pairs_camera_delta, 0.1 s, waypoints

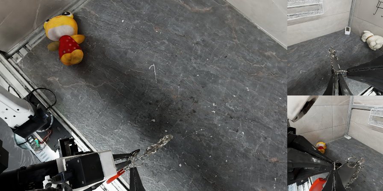R -13 128 362, -20 -88 42, 98 -20 5, 1. L -36 105 374, 89 -15 43, 28 93 -24, 9. Camera 750, 0 -26 -97

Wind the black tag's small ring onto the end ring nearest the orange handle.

R: position x=+1 y=+0 z=+0 rotation rx=-0.1 ry=-0.1 rz=-0.1 grip=-1 | L: position x=-1 y=+0 z=+0 rotation rx=+0.0 ry=-0.2 rz=+0.3 grip=-8
